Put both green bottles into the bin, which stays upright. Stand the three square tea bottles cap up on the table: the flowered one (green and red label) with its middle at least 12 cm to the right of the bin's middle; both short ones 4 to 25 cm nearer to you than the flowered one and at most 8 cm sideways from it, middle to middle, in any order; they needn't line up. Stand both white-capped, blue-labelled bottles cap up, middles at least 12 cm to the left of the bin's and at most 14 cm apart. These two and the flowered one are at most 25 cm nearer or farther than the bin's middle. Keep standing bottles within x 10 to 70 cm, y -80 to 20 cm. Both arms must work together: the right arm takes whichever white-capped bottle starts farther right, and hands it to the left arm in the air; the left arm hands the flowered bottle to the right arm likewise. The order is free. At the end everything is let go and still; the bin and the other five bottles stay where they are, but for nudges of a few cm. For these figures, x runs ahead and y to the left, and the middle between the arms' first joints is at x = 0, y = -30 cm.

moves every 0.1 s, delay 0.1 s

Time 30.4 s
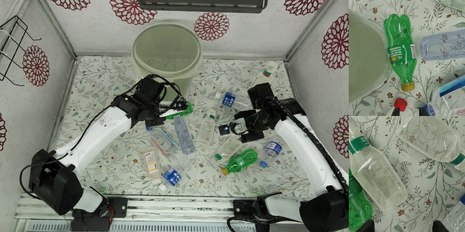C564 R562679324481597515475481595055 L492676342531587537518533407018

R485512476498486491500 L492521510497493498500
R486511477498487493500 L491523509496493498500
R485511476498486493500 L490527509495492498531
R485511476498484492500 L491531509495492498531
R486510478498486493500 L492530508495493499517
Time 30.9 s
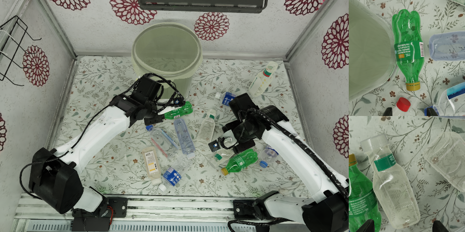C564 R554684315488599508456487589055 L489679345531586540525533409040

R488510479498487493500 L493528508495494499500
R492511482498489494500 L495524507495495499500
R491511482497489494500 L495523506495495499500
R493510484497490494500 L495523504495495499500
R497507491498493496500 L496521503496496499500
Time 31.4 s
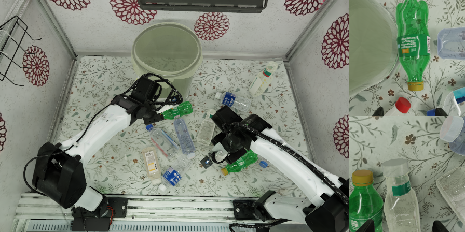C564 R547687307493600505439492579055 L487683348529587539530530410048

R499509491497495495500 L496520502496497499500
R500509492497495495500 L496520502496497500500
R498509491497495495500 L495521502495497500500
R498509491497495496500 L495521502495498500500
R499509491497495496500 L495521502495498500500
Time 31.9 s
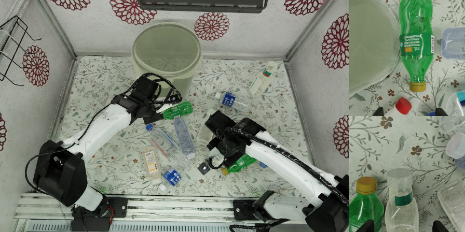C564 R544688304495600503433494574055 L486685349529587539533530410048

R499508492497495496500 L496520502496498500500
R499508494497496496500 L497518501496498499500
R501507496498497496500 L498517500496498499500
R502505497498498497500 L498517499496498499500
R503504498498499497500 L498517499496499500500
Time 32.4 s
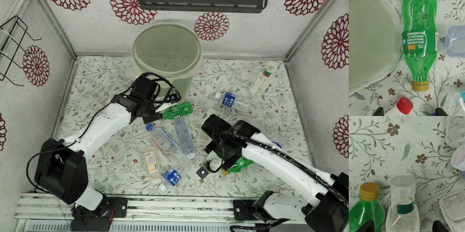C564 R543690301497600502430497571055 L486686350528588539534529411048

R503504499498499497500 L498517499496499500500
R503504498498499497500 L499515498496499500500
R503504498498499497500 L500509498
R503503499 L501503499
R502502499 L501499500
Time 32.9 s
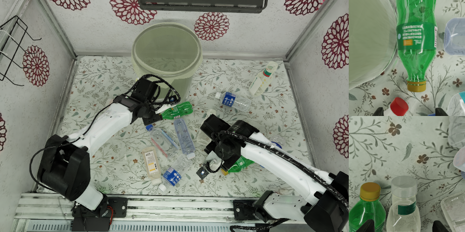C564 R543691301498600501430498571055 L485690350527589536535526410048

hold
hold
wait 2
R495511507504501503500 L504508506502499498500
R489521513507502505500 L508515512503497495500
R491532512506502504500 L508527512502497496500
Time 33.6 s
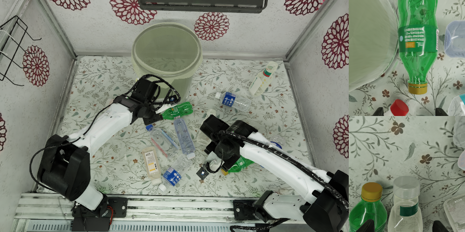C564 R544693301499600500429500571055 L486691351528589537536526410048

R491532511506502504500 L507531510501497497500
R492528510505503504500 L506526508
R493522508504503503500 L506520507501499498500
R493517507503503503500 L506514507
R495515505502502502500 L505513506501500499500
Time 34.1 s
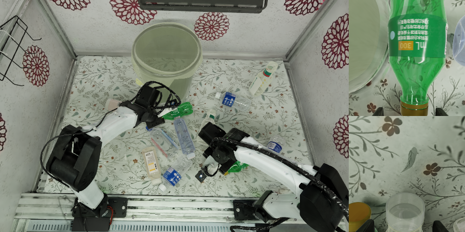C564 R544704301500600502429498571055 L487703352529589536539524411048

R496513503502502502500 L504512503
R497511503502502502500 L503511502
R498510502501502502500 L503510501499500500500
R498509502 L503509500
R499509501500503501500 L503509500499501501500
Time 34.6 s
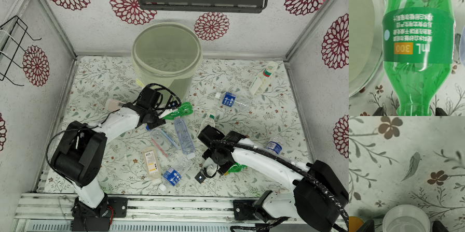C564 R544709301500600502429499570055 L487708353529589536540523411048

R499508501 L503508500
R498506502 L502506499
R498504502 L502505499
R497502503 L502503498
R497502503 L502503498
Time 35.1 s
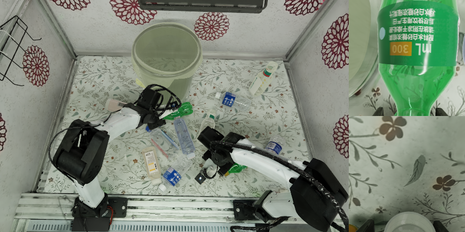C564 R545711301501600501429500571055 L487709353529589536540523411048

R498501503501502501470 L502503499499501501468
R498501502501502501470 L502503498499501501468
R498501502501502501484 L501502499500501501483
R499501502501502501487 L501501499500500501489
R499501501500501501487 L500501500500500501489
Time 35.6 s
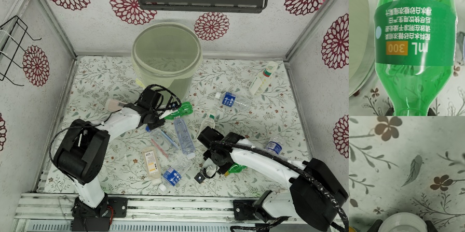C564 R544711301500600502430499572039 L488710353529589535540523411029

R499501501500500500487 L500501500500500501489
hold
hold
hold
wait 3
R501494498498500499490 L498498497498500501490
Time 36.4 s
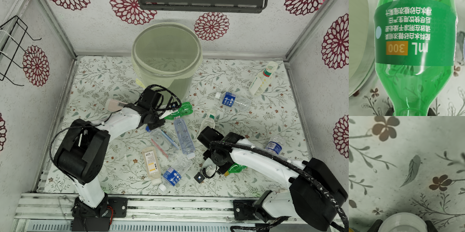C564 R544711301500600502431499572039 L488710353528589535539523411029

R502487496497501497490 L497496495497500501490
R494477500497501498490 L498490495
R486468503498502500490 L499484495
R482462506500505505490 L501479497
R483461504500508509490 L502475499500500500490
R488463503500513513490 L502472499
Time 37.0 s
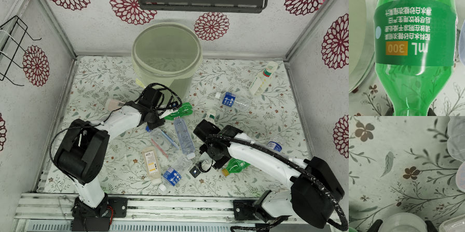C564 R539705305498600503432497573039 L487709352527591532539521410029

R490460506501516517490 L502471500503500498490
R492459510502518521490 L501469497503500498490
R492460512503519522490 L502468496503501498490
R491463513503519523490 L501464491503503499490
R490465513504518524490 L500461487503505499490
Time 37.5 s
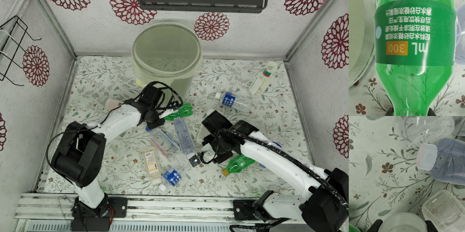C564 R537693309480598508450483585039 L487705350525592530538519409029

R492468514504518525490 L500454483503507499490
R494470514504518525490 L501448481504508499490
R496470516504517526490 L501444482504510498490
R495469517504517526490 L501443482505510498490
R497468518505516527490 L500443484504510498490
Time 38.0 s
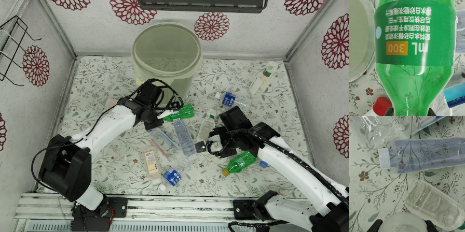C564 R538686315460590519478470593039 L487691344526592530530522407029

R497467519505515527490 L499444485504511498490
R500467520506514527490 L499444487505511498490
R502465521507514528490 L497444488505510498490
R505465521507513528490 L496444490505509498490
R507463522508513528490 L495443492506509497490
